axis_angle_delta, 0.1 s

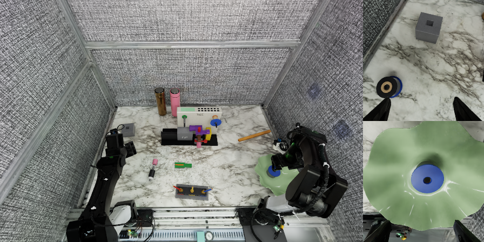R 189 -430 131, -9 -2 -100, 7 -100 1, 78. L 296 367 152, 66 21 -72, 35 -94 5, 79. Camera -118 64 887, 63 0 -78, -1 -100 -1

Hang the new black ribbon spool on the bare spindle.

right position: 0.0 0.0 0.0; rotation: 0.66 0.74 -0.13 0.1; gripper: 7.9
left position: -0.8 1.8 -1.2; rotation: 0.33 0.31 -0.89 3.1; gripper: 7.9
